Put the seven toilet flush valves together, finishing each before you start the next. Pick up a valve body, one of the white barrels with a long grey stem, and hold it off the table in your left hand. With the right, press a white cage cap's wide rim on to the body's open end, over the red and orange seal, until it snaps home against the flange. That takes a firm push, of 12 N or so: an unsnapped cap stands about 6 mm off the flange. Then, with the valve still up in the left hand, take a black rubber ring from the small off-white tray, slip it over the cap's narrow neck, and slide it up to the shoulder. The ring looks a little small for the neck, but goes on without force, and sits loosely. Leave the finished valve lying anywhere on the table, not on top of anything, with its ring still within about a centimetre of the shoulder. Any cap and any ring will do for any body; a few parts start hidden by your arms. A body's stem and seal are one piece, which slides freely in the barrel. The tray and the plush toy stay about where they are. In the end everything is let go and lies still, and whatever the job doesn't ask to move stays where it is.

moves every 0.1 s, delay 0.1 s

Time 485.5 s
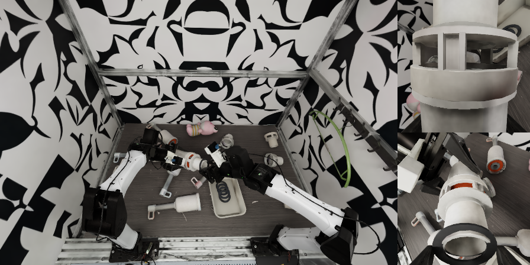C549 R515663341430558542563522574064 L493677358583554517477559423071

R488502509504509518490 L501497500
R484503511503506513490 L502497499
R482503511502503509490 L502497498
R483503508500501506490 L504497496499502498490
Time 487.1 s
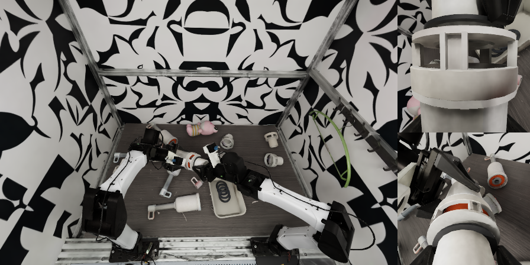C549 R508666346425544550565531570064 L494675357584552515477559423071

R493502505 L497502504
R494502504 L498502503
R496502502 L499502502
R498501501
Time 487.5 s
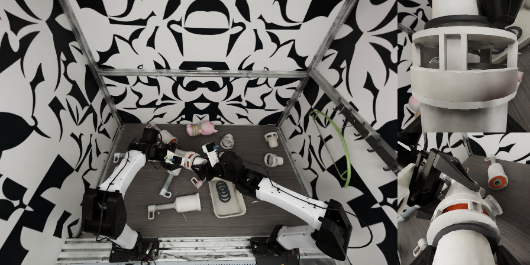C549 R507666347425543550565532569064 L493676358583553517478560423071

hold
hold
hold
hold
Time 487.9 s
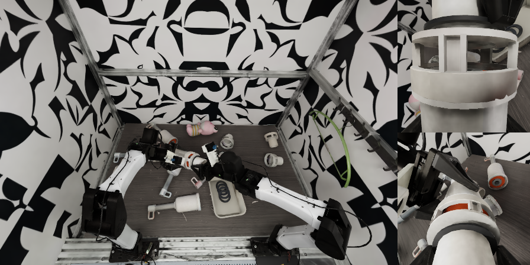C549 R507666348425543550565532569064 L492676358583554518478560423071

R500500500500499500517
R500500500501500500517
R500500500501500500513
R502498499 L498501501
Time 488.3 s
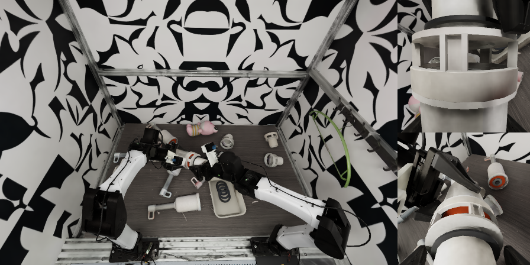C549 R506667348425543550565532569080 L494676358583553516477560423071

R503498500 L497501502
R503499500 L498501501
R514493492 L498501501
R526488484 L498501501
R532485480 L498501501
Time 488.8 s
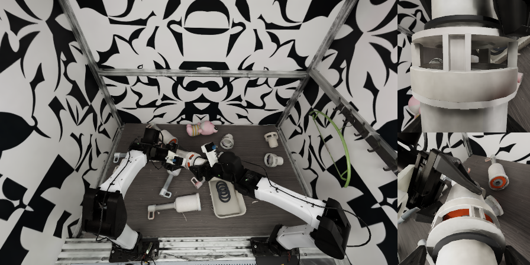C549 R507666347425542551565532569080 L494675358583553516477560423071

R540489482499502498500 L490505506499497500490
R545499491497504494500 L483508511498495500490
R549510495494505490500 L478510513497493500490
R548518504493506488500 L479511510495491500490
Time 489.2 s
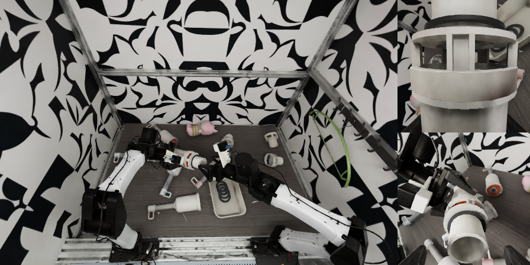C549 R518655343425537555566531569080 L490675360583553519480560422071

R546522510493505488500 L481510506493489499490
R545521516494506489500 L482510503491487499490
R533516510495503491500 L486510500492490500490
R530512509497502492500 L485505498493489500490
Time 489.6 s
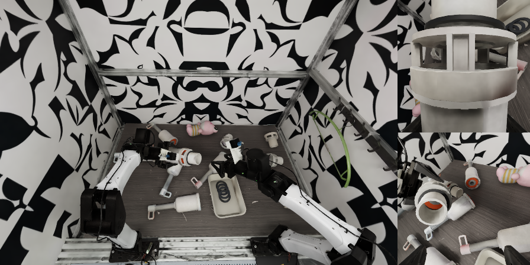C549 R532659349434546560575528560080 L484677362581553525489555417071

R530509512498502493500 L483503497494487501490
R537508519498505493500 L479504496493484501490
R528507513498503494500 L482505497495487502490
R527510513497502494500 L482506498494486502490
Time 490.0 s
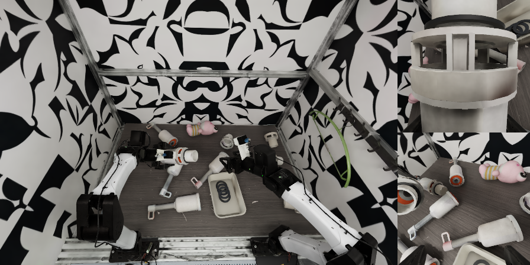C549 R542660355441549564580525555080 L480677361579553530500549413071

R528514515496503493500 L481508497493485502490
R535517521496505492500 L478509495492483503490
R527514515496503493500 L481507497494487503490
R526514514496502494500 L481507497494486503490
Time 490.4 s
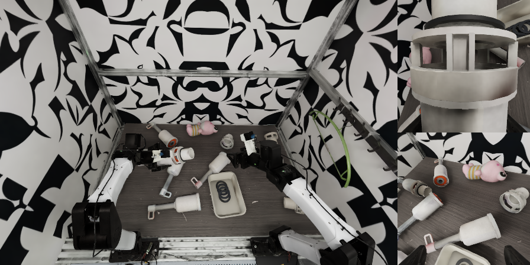C549 R552663362448553567585521549080 L475677360575555537512543411071

R528513516497503494500 L480509496493485503490
R534515520497505493500 L478511493492483503490
R527514515497503494500 L481509495494486503490
R527513515497503495500 L481510495494486503490
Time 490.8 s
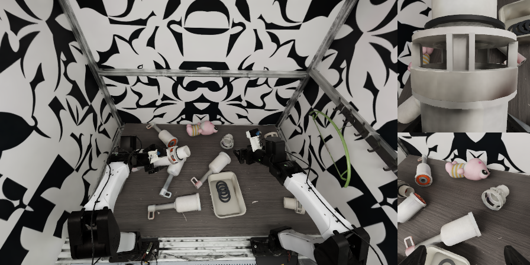C549 R561666369456556570589516543080 L470677359570557542523538410071

R529512517497503495500 L480511495493485502490
R535514521497505494500 L477513493492483502490
R526512515497503495500 L481511495494486503490
R526513515497503495500 L481511495494486503490
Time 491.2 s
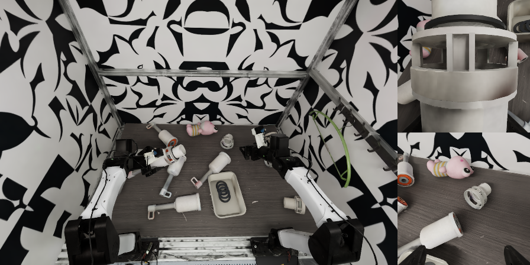C549 R571669375463560571592513537080 L465678357565560547535532412071

R529512517498504494500 L481513494493485503490
R536514522498506494500 L477515492491483503490
R529513517498505495500 L481513494493486503490
R530512517499505494500 L481513494493486503490
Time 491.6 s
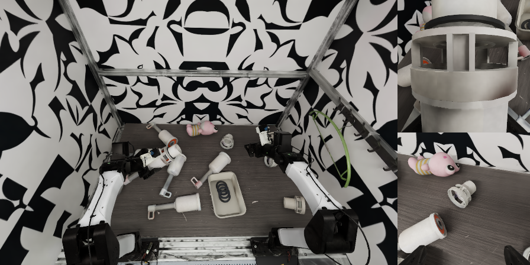C549 R580673381470563572594509532080 L460679355559562552546527415071

R532511519500506494500 L480515492492485503490
R539512524500507493500 L477517490491483503490
R532511519500506494500 L481514492492486503490
R533513519499506494500 L481515492492486503490
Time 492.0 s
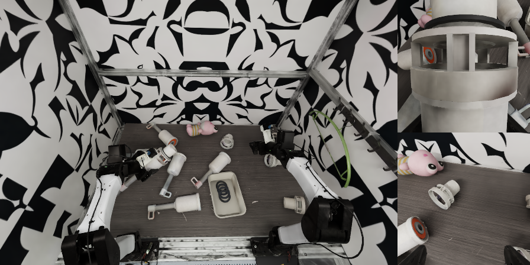C549 R589677387477564573597505526080 L456681353552565555556521420071

R534513519499506493500 L481517491492485503490
R541515523499508493500 L478519489491483503490
R534514517499507494500 L481516491492486503490
R533515516499507494500 L481516492492485503490
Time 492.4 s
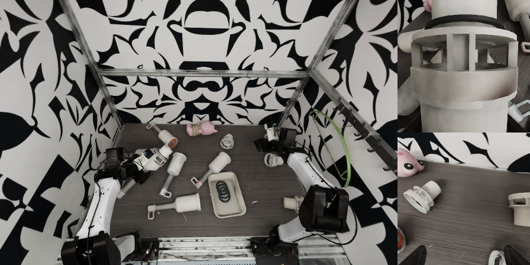C549 R598681393485566574598500519080 L452683351546569556566516426071

R535515517499507493500 L480518492492484503490
R541517522500508493500 L479520490491483503490
R535515517499507494500 L481517492493486504490
R534517515499504495500 L481518492493485504490
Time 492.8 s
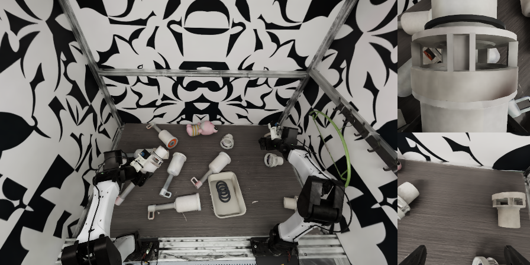C549 R607686399494567574599495513080 L448686349540572557575510435071

R535517516499502496500 L481519491492484504490
R540520519500502497500 L479521490491483504490
R532519514 L481517493493486504490
R527522512 L481519493493485504490
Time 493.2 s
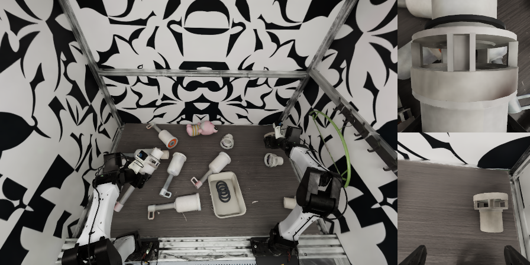C549 R618691404500567574599491508080 L445690347533576556583506444071

R526522514 L481521492492484504490
R531525518 L480523491491482504490
R525522512 L482518494494485504490
R520528511 L480522493493482504490
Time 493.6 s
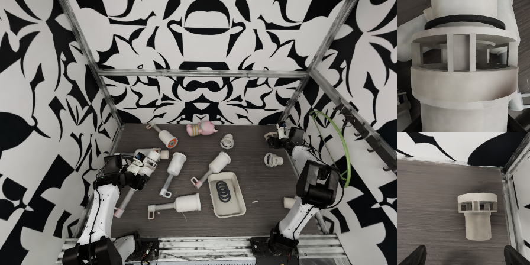C549 R627697409501567574599490507080 L442694345527580553589501454071

R515530512499497501500 L478526493491479505490
R511525511500497501500 L480522495493482505490
R509519505 L480525495492480505490
R505509500 L481529496491478505490
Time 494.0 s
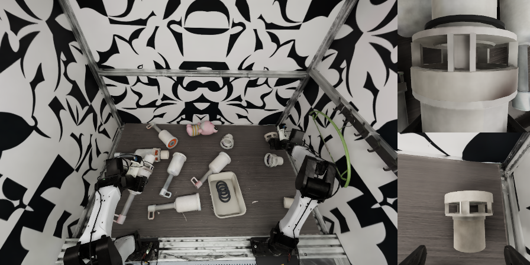C549 R632705412501567574599491508080 L439700342519584550595497469071

R502503500 L482536496488475505490
R502504499 L484537496488475505490
R502505498 L485530498491480506490
R502505498 L485525499495485506490
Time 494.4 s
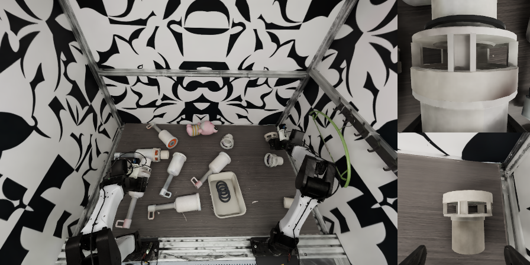C549 R632705413500567574599490508080 L437708341511590543599493489071

R502505498 L486521501497489507490
R502505498 L488520500498492507490
R500505498 L489519500498494507490
R499504498 L490517500499496507490
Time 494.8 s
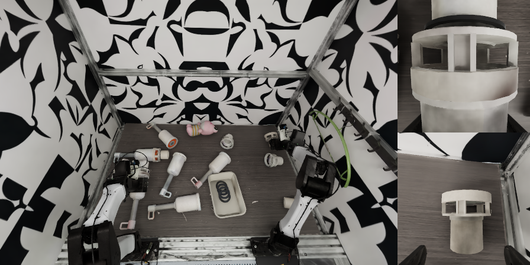C549 R633705413499567575599491509080 L436713341507591540600493499071

R499503499 L490516500499497507490
R499503499 L491516499499498507490
R499502499 L491517499499498507490
R500502498 L491515499499498507490
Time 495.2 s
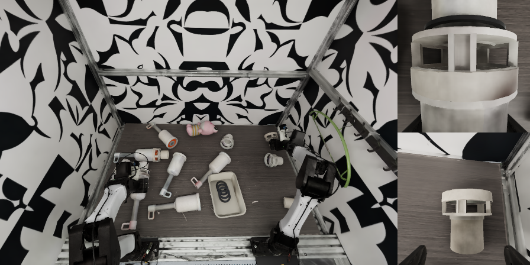C549 R633706413499567574599491509080 L435716341506591540600493501071

R499501499 L491512499499499507490
L491509499499499507490
L491507499499499506490
L492508497498499506490
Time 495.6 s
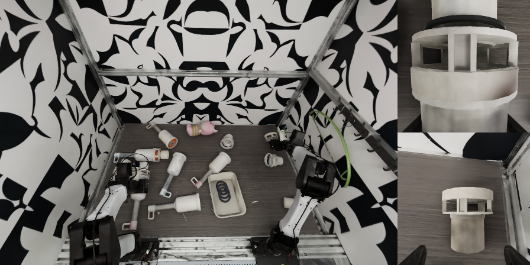C549 R633706412499567574599492509080 L435717341506591541600494501071

L492508497498499506490
L493508497498499506490
L494505498498499505490
L496502499499500503490
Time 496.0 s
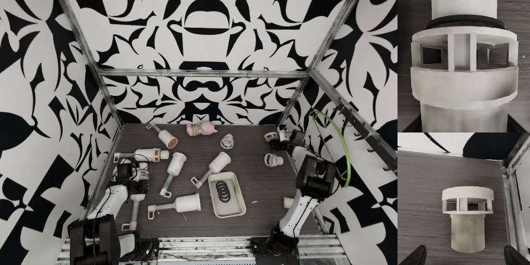C549 R633706412499568574599492509080 L434719341502592540600497502071

L498502499
L499501498
L500501498
L500501498
L500501498
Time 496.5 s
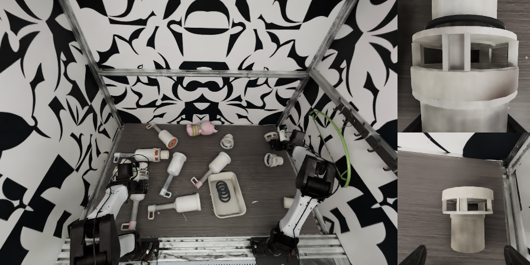C549 R633706412499568574599492509080 L433719341501592540600498502071

L500501498
L500501498
L501501499
L501501499
L501501499
L500501498499500500514
L500501498499500500512
L500501498499500500510
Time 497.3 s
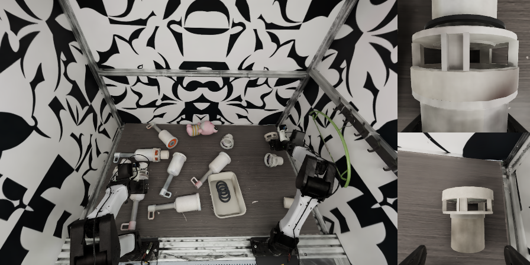C549 R633706412499568574599492509080 L433719341501592540600499501077

hold
hold
L501498501
R503507504 L501484498
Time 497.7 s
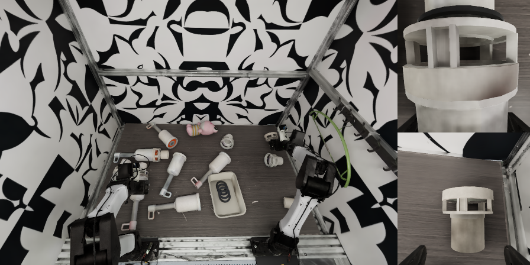C549 R633706412499568574599492509080 L433719341500592538600499501082

R504514508 L501469495
R504518510 L500461494
R503523511 L507455499503502500500
R503523512 L514458498501504500500
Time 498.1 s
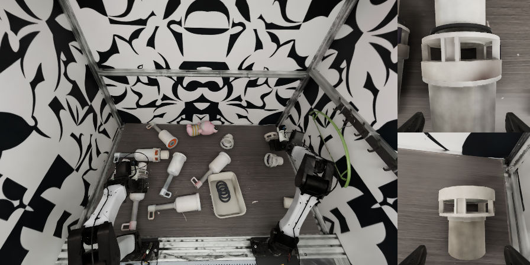C549 R633710414498569573599492509080 L433711340500592540600499501082

R504520514503500499500 L518462498500505500500
R504515513504501499500 L526468505500506501500
R503512512504501499500 L530475510501505501500
R503508511504501499500 L534481515501505501500
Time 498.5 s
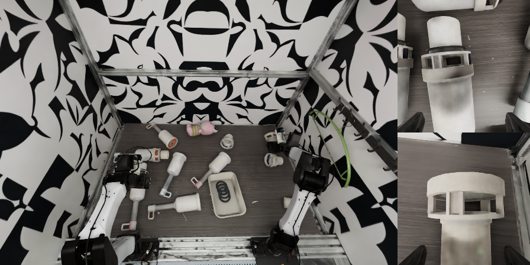C549 R634718416498569572599493509080 L440700342503591542600501492082

R502505510503500499500 L522489512
R501502507 L521492516501500501500
R500500505 L524492520502501502500
R500500504 L531491526503503502500
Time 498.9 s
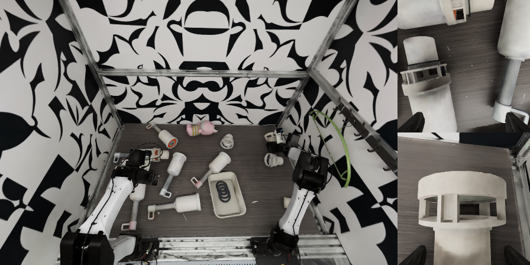C549 R635720418499568573599492509080 L450697346504591541599502485082

R499500503 L524491523504502501500
R500500503 L522492525505501501500
R499501503 L524493528505501501500
R499502502 L532493533506503501500
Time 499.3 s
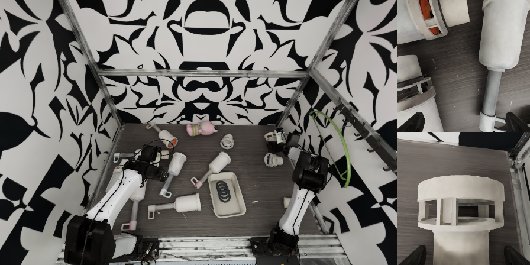C549 R635719418499567574599491509080 L459696351505591541598504478082

R499502501 L526494528506502500500
L524497528506501500500
L523499529506502500500
L526501532506502500500
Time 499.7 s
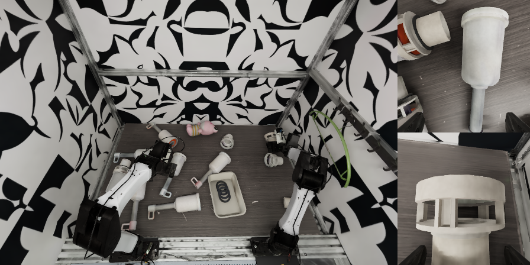C549 R635720419499567574599491509080 L468697357506591542596506472082

L525501529506503500500
L516498522506501500500
L510498520506500499500
L508500518506500499500
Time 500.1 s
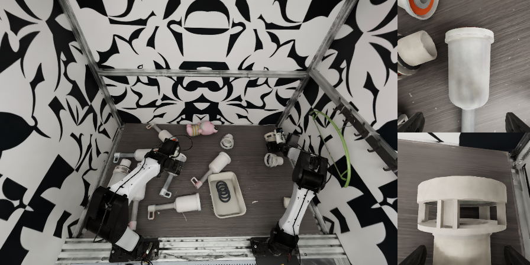C549 R635720419499567574599491509080 L475700363507590543594508468082

L507503518505500499500
L507504517504501500500
L506503516504501500500
L506502515505501500500
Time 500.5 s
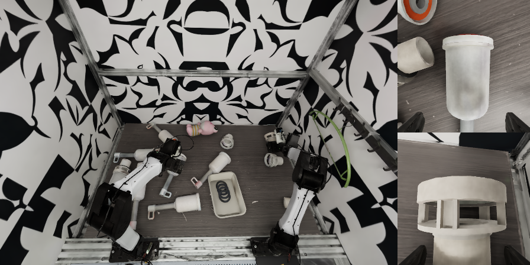C549 R635720419499567574599491509080 L477702365507590544594508468082

L506500515505501500500
L507500515505501500500
L506501513504501500500
L504499511504500499500
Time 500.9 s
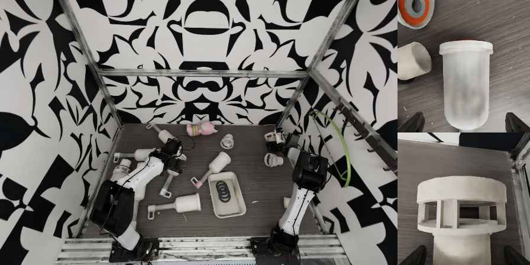C549 R635720419499567574599491509080 L478704367507589545594509466082

L503496510504500499500
L502496509503500499500
L502496508
L503496508
